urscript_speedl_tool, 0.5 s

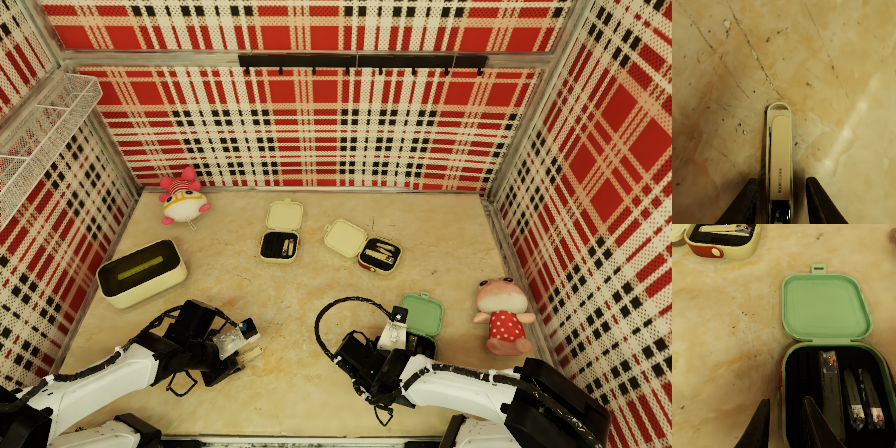R 132 825 340, 25 68 69, 94 -1 -33, 22. L -221 862 316, 42 88 24, 51 -1 -86, 32. Camera 883, 1 76 64, 100 -1 0

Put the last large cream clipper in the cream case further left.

speedl(in_tool([0.000, 0.000, 0.000, 0.00, 0.00, 0.00]), a=5) # right
rq_move(192) # right
speedl(in_tool([0.000, 0.000, 0.001, 0.00, 0.00, 0.00]), a=5) # left
rq_move(162) # left
